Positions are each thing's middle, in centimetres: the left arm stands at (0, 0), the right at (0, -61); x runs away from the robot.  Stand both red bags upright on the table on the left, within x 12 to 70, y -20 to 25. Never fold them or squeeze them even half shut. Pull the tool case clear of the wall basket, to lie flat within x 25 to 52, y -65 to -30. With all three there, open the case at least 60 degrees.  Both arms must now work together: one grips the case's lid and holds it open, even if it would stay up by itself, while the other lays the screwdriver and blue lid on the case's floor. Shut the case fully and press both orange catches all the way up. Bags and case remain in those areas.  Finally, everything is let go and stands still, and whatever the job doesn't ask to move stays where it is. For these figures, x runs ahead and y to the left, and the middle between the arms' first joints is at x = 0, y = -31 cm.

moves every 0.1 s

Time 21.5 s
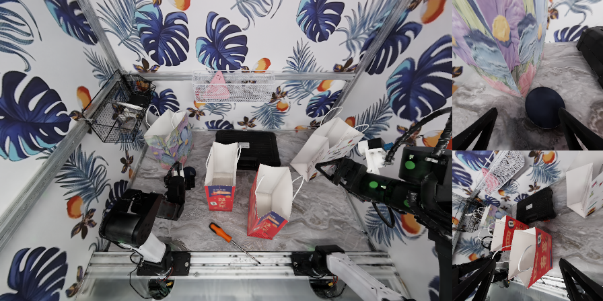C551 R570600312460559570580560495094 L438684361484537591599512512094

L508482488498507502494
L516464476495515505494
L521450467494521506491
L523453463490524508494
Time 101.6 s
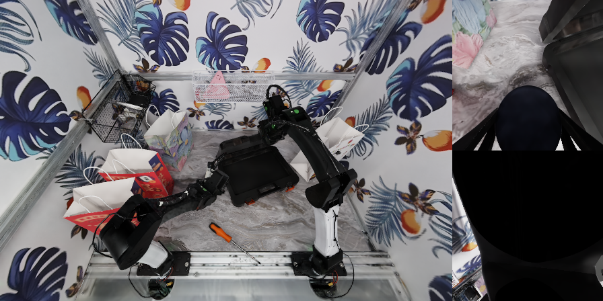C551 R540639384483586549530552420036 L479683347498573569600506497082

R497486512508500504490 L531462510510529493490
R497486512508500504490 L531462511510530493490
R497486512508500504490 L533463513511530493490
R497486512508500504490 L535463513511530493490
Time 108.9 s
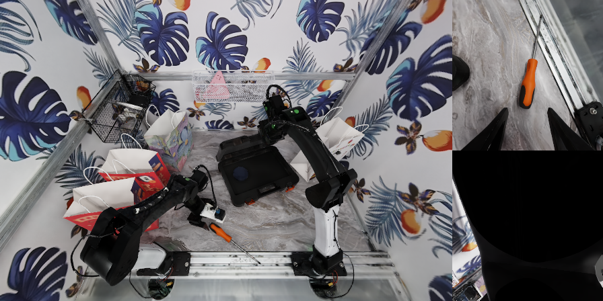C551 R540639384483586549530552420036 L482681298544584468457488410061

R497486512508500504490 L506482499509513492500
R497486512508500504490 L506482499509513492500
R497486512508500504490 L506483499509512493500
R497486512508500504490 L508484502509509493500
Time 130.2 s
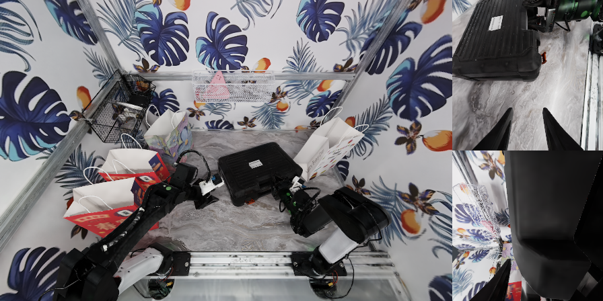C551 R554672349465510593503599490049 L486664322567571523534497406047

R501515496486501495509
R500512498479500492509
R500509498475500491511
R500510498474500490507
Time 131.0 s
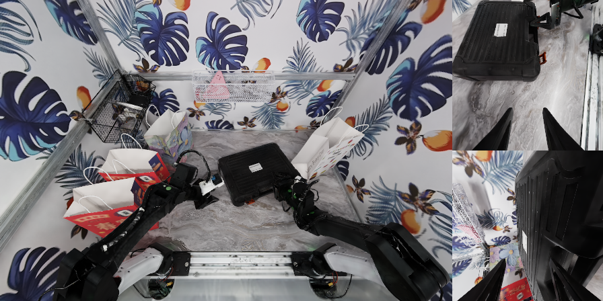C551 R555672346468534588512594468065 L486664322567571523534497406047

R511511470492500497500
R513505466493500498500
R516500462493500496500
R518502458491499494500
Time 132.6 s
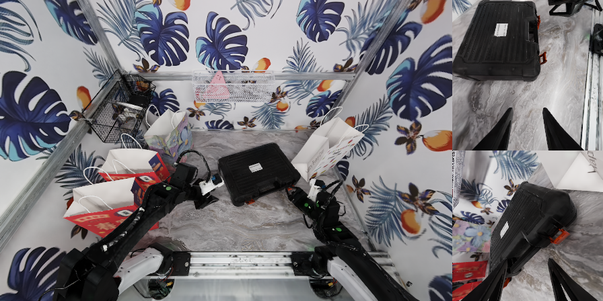C551 R571673332468544584568572488060 L486664322567571523534497406047

R506522494500481475500
R506521494501481475500
R506519495501481475500
R506517495502481476500
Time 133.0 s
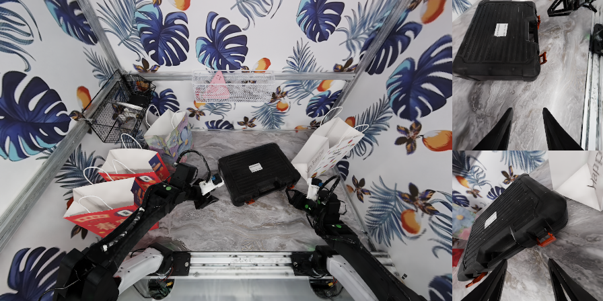C551 R574678332469551580583555497060 L486664322567571523534497406047

R506515496503481476500
R507514497503481476495
R506513498504481476495
R506511499504482478500
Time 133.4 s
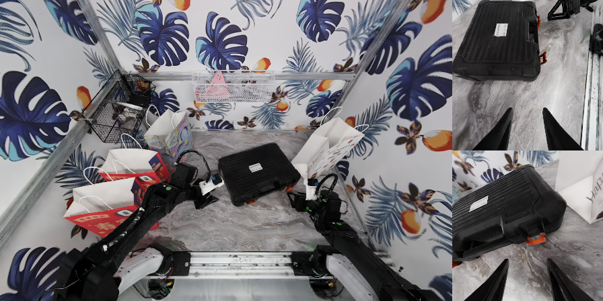C551 R577682332471556577594533512056 L486664322567571523534497406047

R505508499504484481500
R504506499503486484500
R503506499503487485500
R503506499502487486500
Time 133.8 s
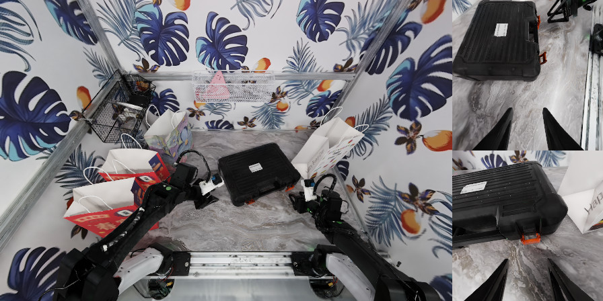C551 R580685332473559576596512525056 L486664322567571523534497406047

R503507499502488487500
R502505499501490490500
R499503499501492494500
R497502498499494498500
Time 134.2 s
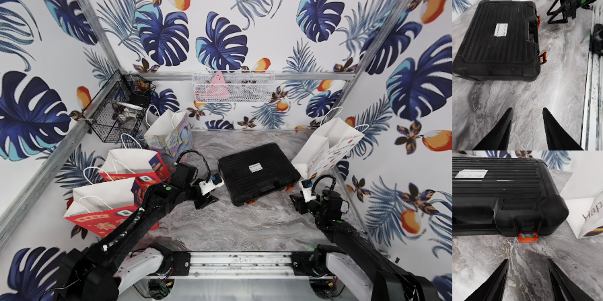C551 R581686333474560576595500532056 L486664322567571523534497406047

R497502498499496500500
R496502497498497502500
R497502497497498502500
R497502497497498502500
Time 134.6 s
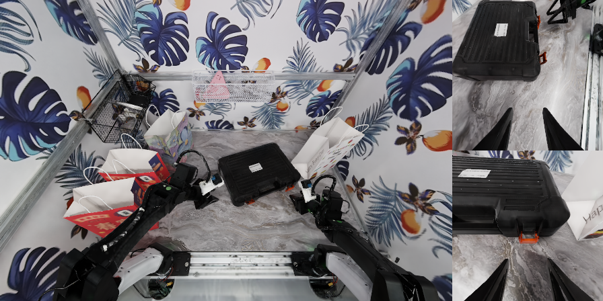C551 R581686333473559576594499535056 L486664322567571523534497406047

R498503498497499502500
R498501499
R499500500
hold
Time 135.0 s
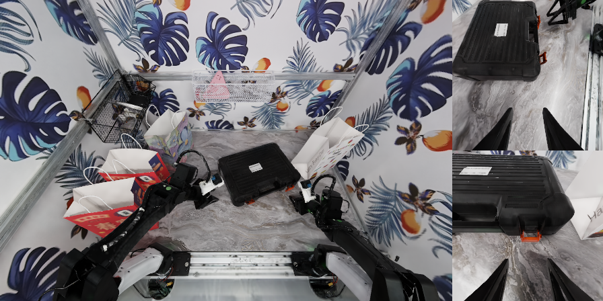C551 R580687332471561574593501536056 L486664322567571523534497406047

hold
hold
hold
R499502508504500501500
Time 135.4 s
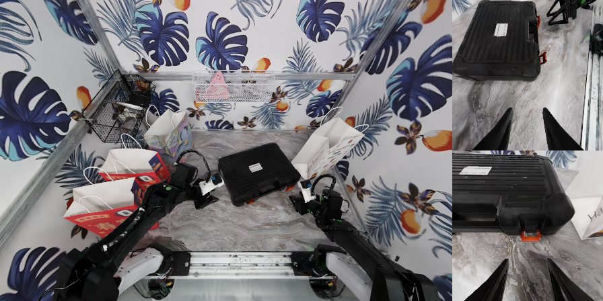C551 R580687332471561574593501536056 L486664322567571523534497406047

R497505515508500503500
R496507521512501504500
R495506523515501505500
R494498526519501505500
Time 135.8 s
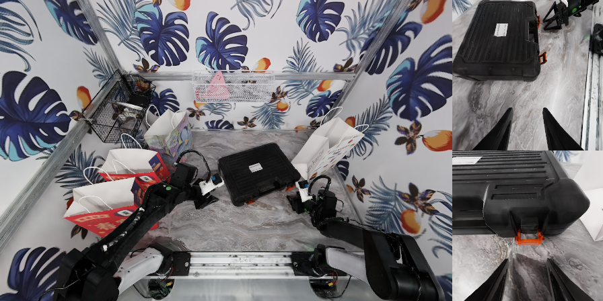C551 R580694336470559575594504534056 L486664322567571523534497406047

R494489531523500504500
R495483525521500503500
R497481515516500502500
R498482506511500501473
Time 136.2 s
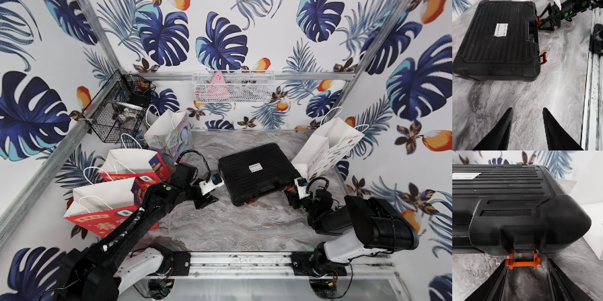C551 R579693343468547583594502535049 L486664322567571523534498406047

R498488501507500501473
R498494497503500501486
R501495499503502500495
R502495499503502500495
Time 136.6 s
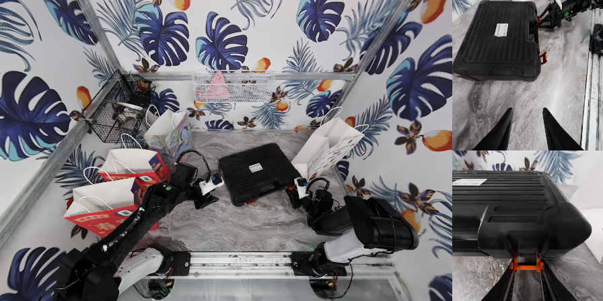C551 R578692343467545583593502536034 L486664322567571523534498406047

R502495500503502500495
R502495501496501497505
R501495502489501494500
R502496502483501492500
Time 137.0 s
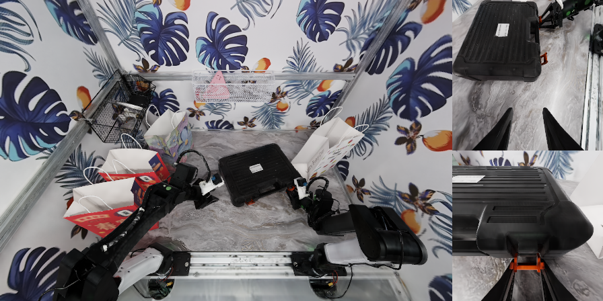C551 R578692341469551580594502535034 L486664322567571523534498406047

R502497504480500491500
R503497505479500491500
R502497506478500490500
R502497504477500490500
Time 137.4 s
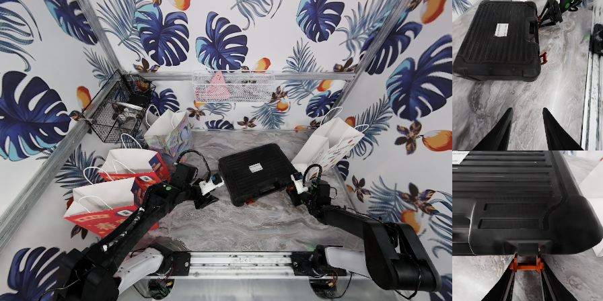C551 R578692342473567569594501535034 L486664322567571523534498406047

R502497502477500490500
R502497501477500491500
R502497501477500491500
R502497501477500491500
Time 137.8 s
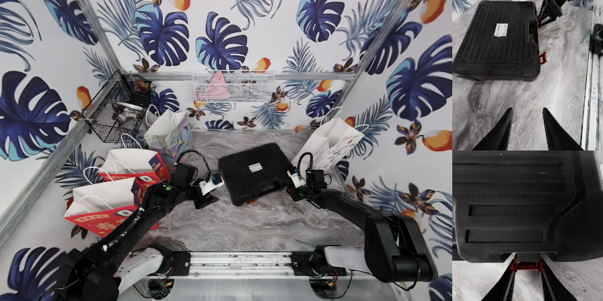C551 R579692342481585548594501535034 L486664322567571523534498406047

R501497501477500491500
R501497500477501491500
R501498500477501491500
R501498500477501491500
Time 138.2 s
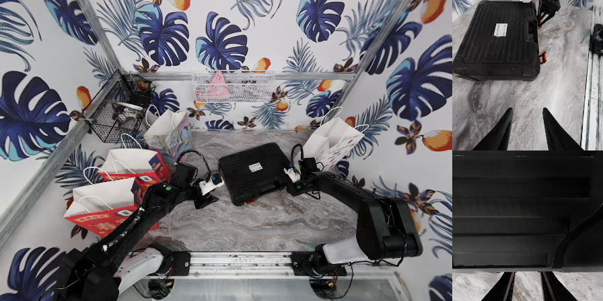C551 R579692342489596526594501535034 L486664322567571523534498406047

R501498500477501491500
R501499500477501491500
R500499500477501491500
R500499501484501494500
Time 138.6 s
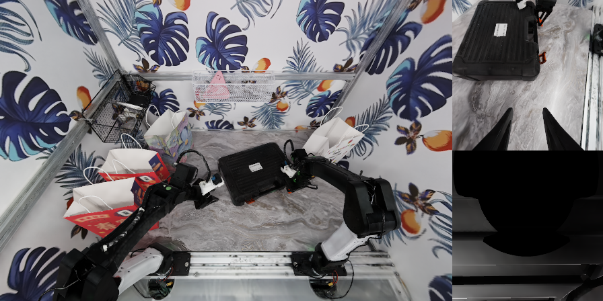C551 R579692342498600503593501536034 L486664322567571523534498406047

R500500501491501497500
R500501500496501499500
R499501498496502499500
R499501498496502499518
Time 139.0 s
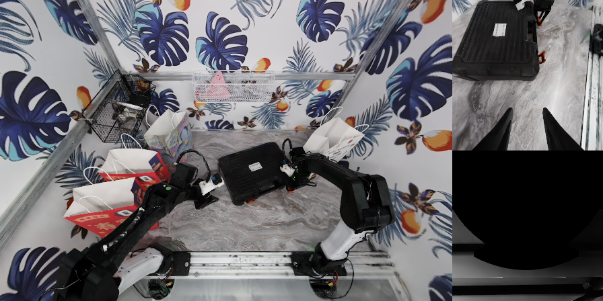C551 R579692343499600502594501535037 L486664322567571523534498406047

R499501498496502499518
R500501496496500499512
R499501493496499500500
R499501494497499500500
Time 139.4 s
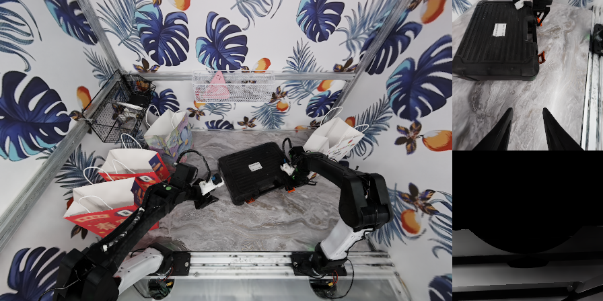C551 R579691344500600501594500533052 L486664322567571523534498406047

R498501495
R501501488491499498500
R504500483487499496500
R506500479484499495500
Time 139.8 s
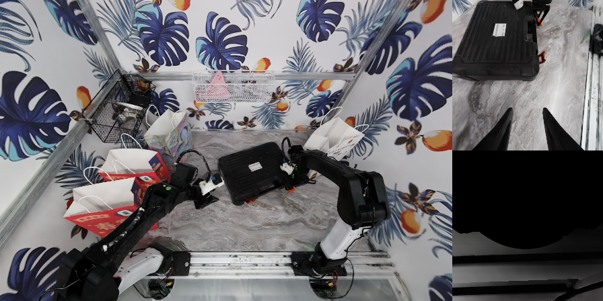C551 R579690344501600496594500533052 L486664322567571523534498406047

R507502477492499498500
R507504475499499501500
R507505475507499503500
R507503476512498505500
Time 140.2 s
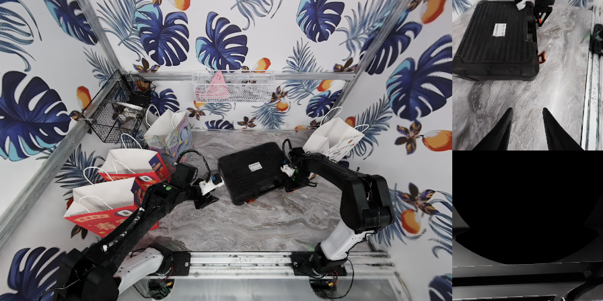C551 R579691342500600499594500533052 L486664322567571523534498406047

R506500483517498507500
R505498492521498509500
R503495502525498510500
R500493507528497510500
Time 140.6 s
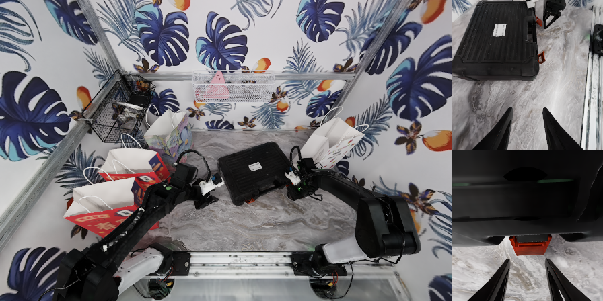C551 R581693335494599514595501532052 L486664322567571523534498406047

R499492509529497510500
R499492509530497510500
R500491510530497510500
R500490511531497510500
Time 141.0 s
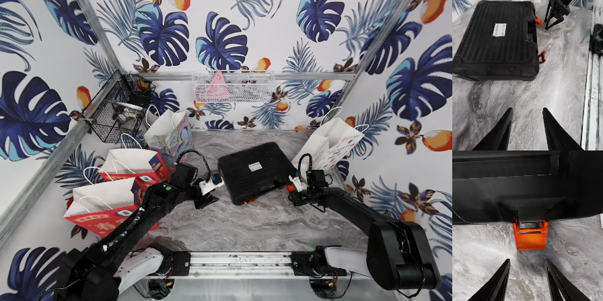C551 R581694333484590540595503532052 L486664322567571523534498406047

R499488512532497509500
R498487512532496509500
R498485512533496509500
R499483513534497509500
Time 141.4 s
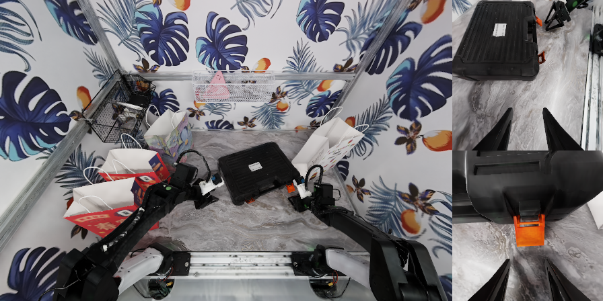C551 R581695333476577560595505532052 L486664322567571523534498406047

R499481512534497508500
R498478513535497508500
R499476514529497505500
R499476513522497503500
